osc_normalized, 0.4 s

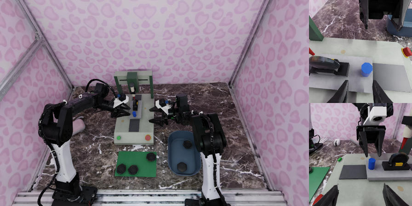R 397 -11 126, -10 99 -13, 99 10 -2, 67. L 423 127 111, 13 -84 -53, -98 -17 2, 39. Camera -123 -116 898, 62 10 -78, 12 -99 -3

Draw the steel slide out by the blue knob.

[0.000, 0.000, 0.000, 0.000, 0.000, 0.000, -0.43, 0.007, -0.044, -0.065, -0.005, 0.004, 0.019, 0.15]
